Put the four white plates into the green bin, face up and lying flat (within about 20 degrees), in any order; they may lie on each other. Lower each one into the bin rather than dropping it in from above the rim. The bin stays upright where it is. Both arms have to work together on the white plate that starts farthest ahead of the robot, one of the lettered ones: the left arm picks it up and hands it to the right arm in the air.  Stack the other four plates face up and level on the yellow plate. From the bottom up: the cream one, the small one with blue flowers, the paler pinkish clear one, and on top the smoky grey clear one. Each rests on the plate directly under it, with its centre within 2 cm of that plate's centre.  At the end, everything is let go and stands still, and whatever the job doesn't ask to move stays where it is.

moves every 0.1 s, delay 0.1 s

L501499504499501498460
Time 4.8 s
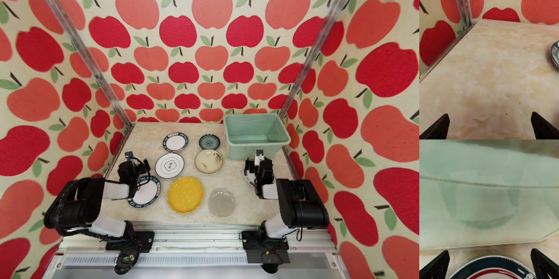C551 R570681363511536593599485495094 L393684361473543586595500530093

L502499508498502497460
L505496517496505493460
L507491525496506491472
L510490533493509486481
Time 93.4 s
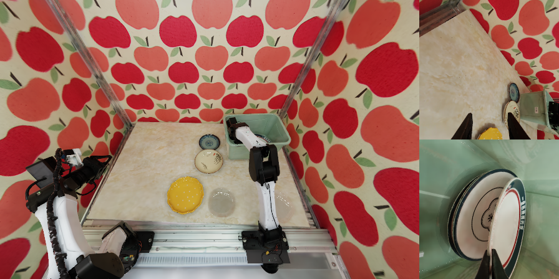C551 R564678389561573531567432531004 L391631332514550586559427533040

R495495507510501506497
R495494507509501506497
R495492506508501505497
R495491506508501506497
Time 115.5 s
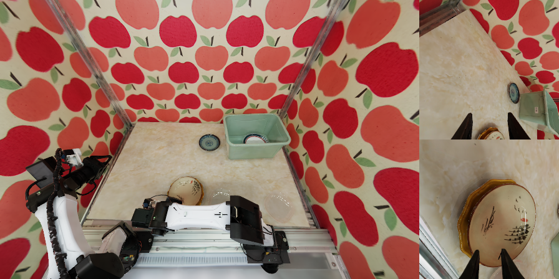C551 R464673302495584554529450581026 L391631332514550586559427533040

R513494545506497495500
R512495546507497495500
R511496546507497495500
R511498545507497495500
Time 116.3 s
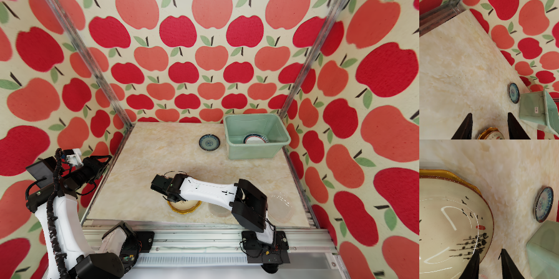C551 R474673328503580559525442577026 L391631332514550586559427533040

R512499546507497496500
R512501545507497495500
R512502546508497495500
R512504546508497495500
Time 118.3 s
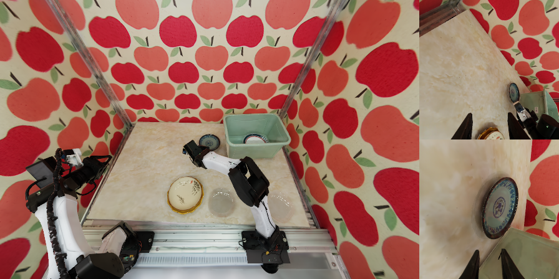C551 R495680376513567573515426565026 L391631332514550586559427533040

R502515513501499497500
R502515513501499497500
R501514512501499497500
R500514511
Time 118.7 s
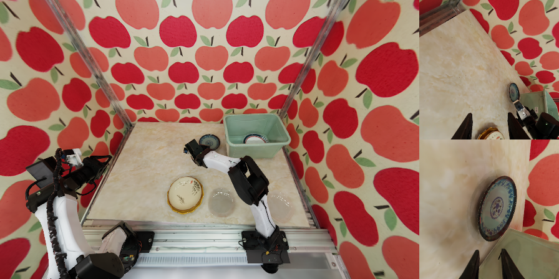C551 R496680379513566574514425565026 L391631332514550586559427533040

R500513510
R499512508
R499511507
R499511507
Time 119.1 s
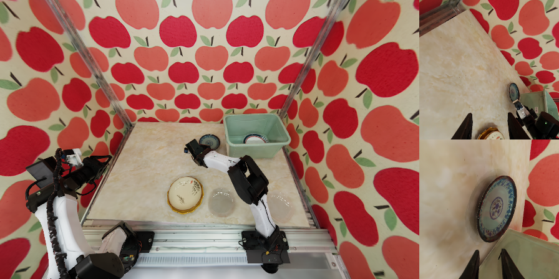C551 R497681379513566574513425564026 L391631332514550586559427533040

R499512507
R499510506
R499505505
R498499503
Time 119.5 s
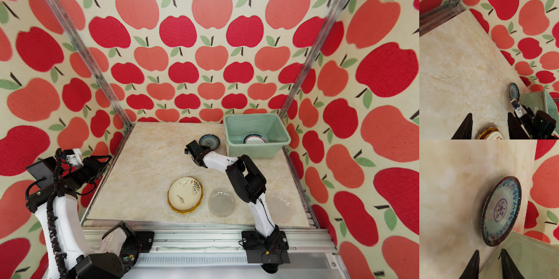C551 R497685380514566574511425565026 L391631332514550586559427533040

R498495503
R499495502
R499495502
R499496501
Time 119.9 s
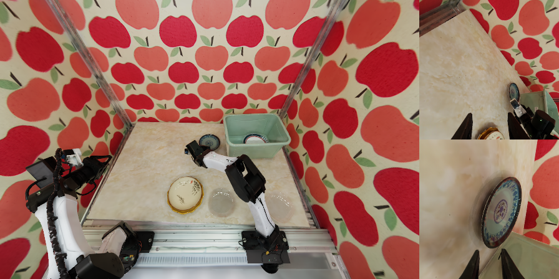C551 R496684380514565574511424564026 L391631332514550586559427533040

R500497501
hold
hold
hold
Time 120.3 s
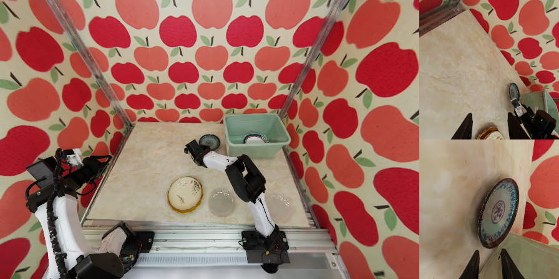C551 R496684381514565575512424564026 L391631332514550586559427533040

R502509502
R503517506
R504523509
R504528510
R502525510
R500520510
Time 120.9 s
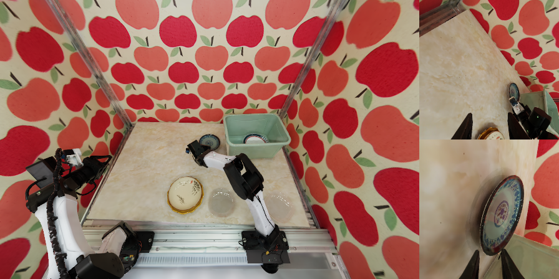C551 R499690384516565575512424564026 L391631332514550586559427533040

R498514511
R497509511
R496506510
R495505508
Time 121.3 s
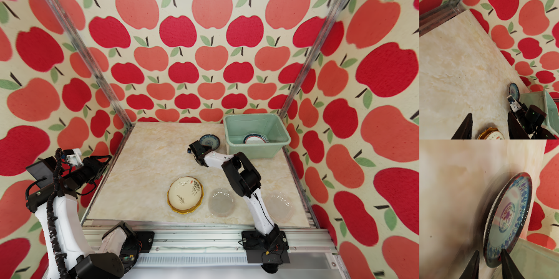C551 R500692387517564575512424563026 L391631332514550586559427533040

R495506505
R494506503
R495507501499498502474
R495506501499498502474
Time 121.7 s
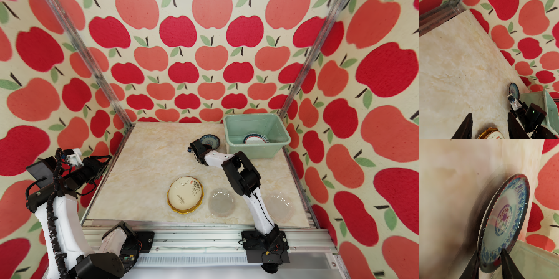C551 R500692389516564575512423563008 L391631332514550586559427533040

R495506500499498502491
R496504501
R496502501
R497501501
